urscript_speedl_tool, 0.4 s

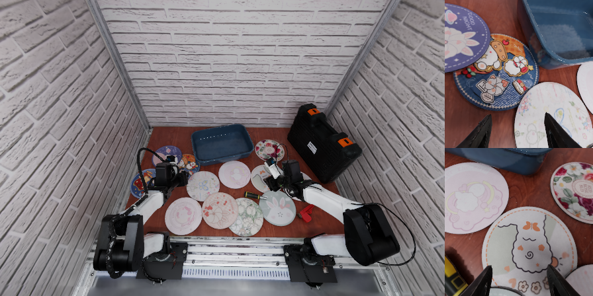R 247 801 451, -31 74 60, 84 -8 53, 59. L -201 799 463, 21 66 72, 96 -27 -3, 58. Camera 886, 1 78 63, 100 -1 0

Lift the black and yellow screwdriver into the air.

speedl(in_tool([0.044, -0.138, -0.026, 0.41, -0.68, -0.84]), a=5) # right
rq_move(100) # right
speedl(in_tool([-0.032, 0.249, -0.093, -0.65, -0.54, -0.37]), a=5) # left
rq_move(101) # left
